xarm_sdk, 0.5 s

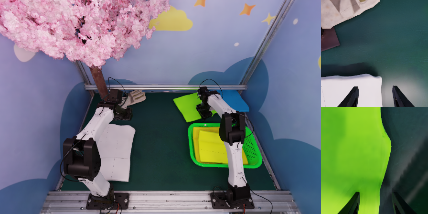R 501 -246 30, 15 -10 -98, -93 -35 -11, 51. L 412 244 157, 47 -16 -87, -14 -98 11, 52. Camera -120 54 879, 64 -1 -77, 0 -100 1
right.set_servo_cartesian([500.8, -246.1, 29.5, -173.6, -8.3, -70.6])
right.set_gripper_position(473)
left.set_servo_cartesian([412.0, 243.7, 156.7, 173.0, -29.1, -4.9])
left.set_gripper_position(483)

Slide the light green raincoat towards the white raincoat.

right.set_servo_cartesian([499.4, -248.1, 14.3, -175.0, -8.4, -70.4])
right.set_gripper_position(443)
left.set_servo_cartesian([412.0, 243.6, 156.7, 173.0, -29.1, -4.9])
